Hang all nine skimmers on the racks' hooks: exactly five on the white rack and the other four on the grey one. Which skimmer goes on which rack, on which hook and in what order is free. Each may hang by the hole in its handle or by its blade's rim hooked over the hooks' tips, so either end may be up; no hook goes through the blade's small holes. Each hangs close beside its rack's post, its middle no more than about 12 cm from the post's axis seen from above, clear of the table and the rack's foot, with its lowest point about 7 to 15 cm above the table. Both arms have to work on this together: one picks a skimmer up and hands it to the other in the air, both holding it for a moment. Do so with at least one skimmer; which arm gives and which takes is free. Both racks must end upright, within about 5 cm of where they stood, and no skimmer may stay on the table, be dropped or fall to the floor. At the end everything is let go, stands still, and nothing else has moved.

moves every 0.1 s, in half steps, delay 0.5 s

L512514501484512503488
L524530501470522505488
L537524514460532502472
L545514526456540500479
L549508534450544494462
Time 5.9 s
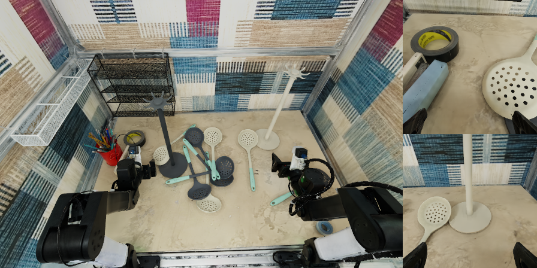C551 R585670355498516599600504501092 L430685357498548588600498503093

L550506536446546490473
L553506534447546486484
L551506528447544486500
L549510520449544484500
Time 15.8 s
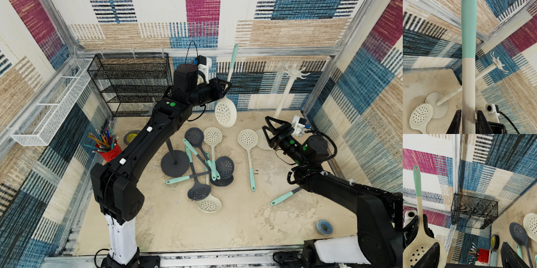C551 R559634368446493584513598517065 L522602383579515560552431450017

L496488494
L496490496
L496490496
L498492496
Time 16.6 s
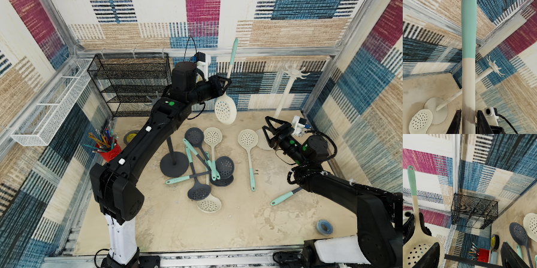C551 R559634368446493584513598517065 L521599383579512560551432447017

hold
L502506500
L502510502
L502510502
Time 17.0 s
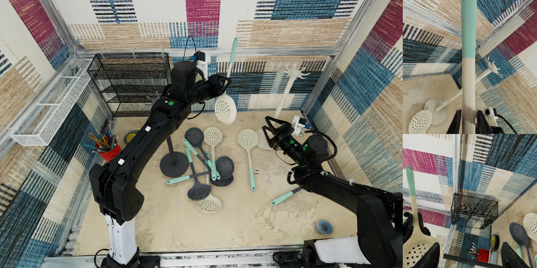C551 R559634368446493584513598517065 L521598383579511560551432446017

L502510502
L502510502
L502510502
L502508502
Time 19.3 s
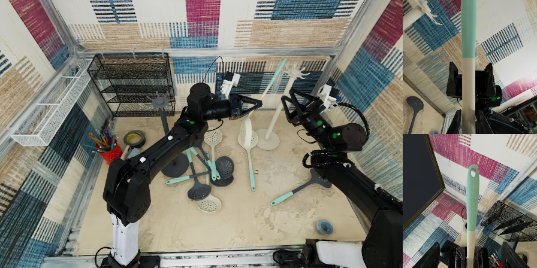C551 R565595362439462570509584553065 L544602357599488506493417445017

R502508504 L514534501496504504490
R500506502 L510532504496502504490
R500506500 L504520504
R500504500 L500504502
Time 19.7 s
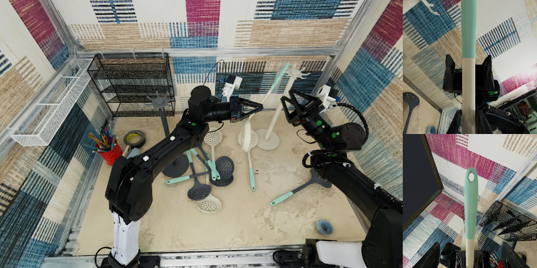C551 R565596363440463571510585552065 L544603355599487501489416446017

L498494500
L498492500
L498492500
L498492500
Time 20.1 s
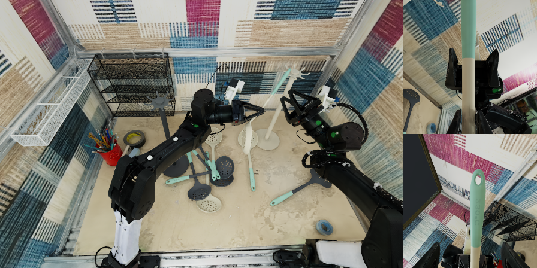C551 R565597363440464572510585551065 L546607355599488500490415449017

L498492500
L498492500
L498492500
L498492500
L498492500
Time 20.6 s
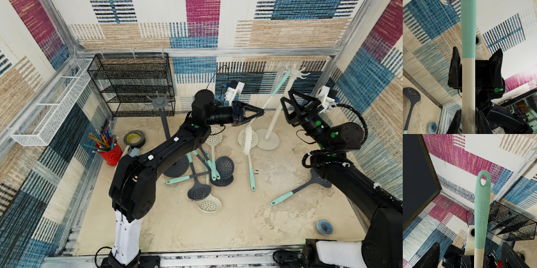C551 R565597363440465572510586551065 L547608355599489500490415449017

L498492500
L498494500
L498494500
L498492500
L498494500
L498494498
R493502518498502502500 L500494498
R488506534496504504500 L500494498
R490504538496506506500 L498494498
R485488533 L498494500
R483472523504502502500 L498494498
R483466519506500500500 L500494498
R483472517 L500494498
R487478517 L500494498
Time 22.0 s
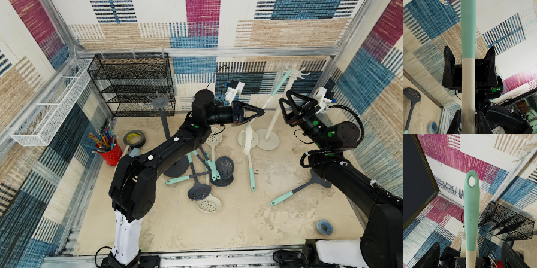C551 R565600367441466574510587548065 L547608355599489500490415449017

R483476515 L498496500
R481470515506498498500
R485470511506498498500
R492476508
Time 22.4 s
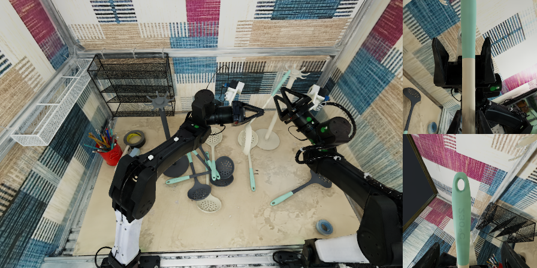C551 R562600370442466574508588547065 L547608355599489500490415449017

R496482502
R496482500
R496482500
R496482500
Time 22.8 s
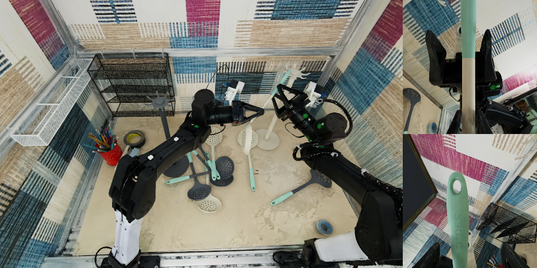C551 R560599373441466573508588547065 L547608355599488500490415448017

R496484500504500500460
R496490500502500500460
R498496500500500500460
R500498500500500500475
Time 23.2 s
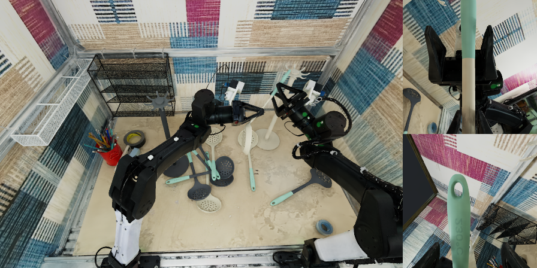C551 R559598373441466573509587548065 L547608355599488500490415448017

R502500500500500500482
R502502500500500500483
R502500500500500500483
hold
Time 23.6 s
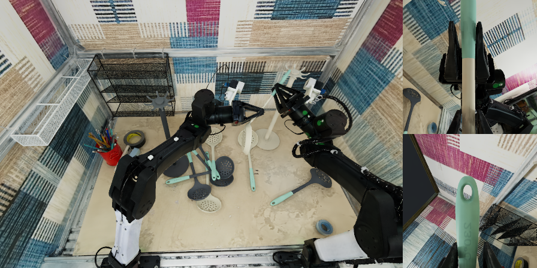C551 R559596373441465572509587549022 L547608355599488500490415448017

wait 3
L500498498500500500520
L500498498500500500520
L500498498500500500517
L502506502
L504514504
L504514506
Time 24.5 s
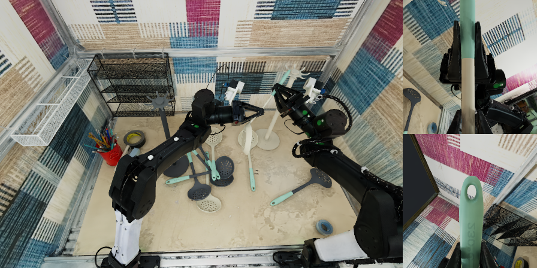C551 R559596373441465572509587549018 L547608355599488500490415448018

R507502482504498500490 L488512501498502502500
R514502465506494500490 L472510499500504500500
R542534458498506496490 L449526522490484504500
R574560457488520493490 L426538549480464505500
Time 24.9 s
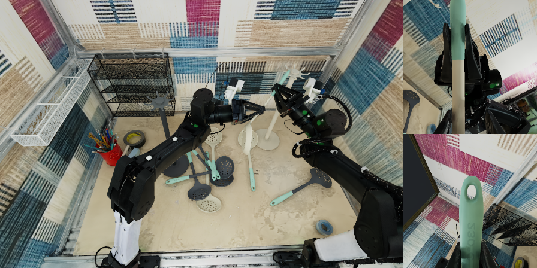C551 R558596373441465572509587549018 L546606354599487500489416447036

R583556470489544477490 L450552554469444513500
R577542487492560462490 L484564551465432518500
R556522502494564444490 L517594533463428532500
R548522510493566434490 L533626517462428546500
R543524516485564425490 L522652503465436563500
R543516514483564421490 L500666498469440573500
